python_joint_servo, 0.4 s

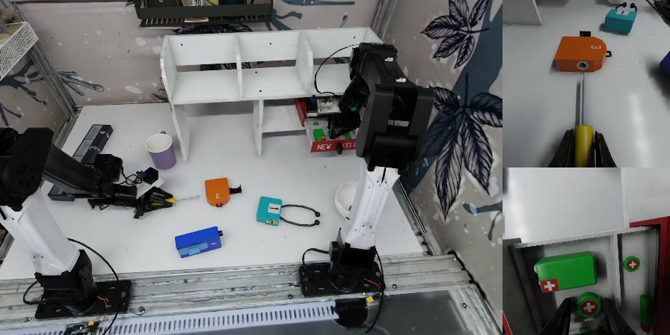R joints -13 110 102 -79 -12 -96, 373 -354 152, 10 21 -97, 99 -11 8, 31. L joints -4 101 31 1 59 66, 257 141 20, 12 -87 -49, -99 -14 1, 19. Camera -227 -69 712, 65 -5 -76, -8 -100 -1
right.servo_j([-0.220, 1.921, 1.786, -1.380, -0.217, -1.668])
right.gripper.move(0.031)
left.servo_j([-0.073, 1.757, 0.541, 0.011, 1.038, 1.158])
left.gripper.move(0.019)

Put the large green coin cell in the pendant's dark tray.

right.servo_j([-0.224, 1.897, 1.781, -1.376, -0.209, -1.673])
right.gripper.move(0.018)
left.gripper.move(0.000)
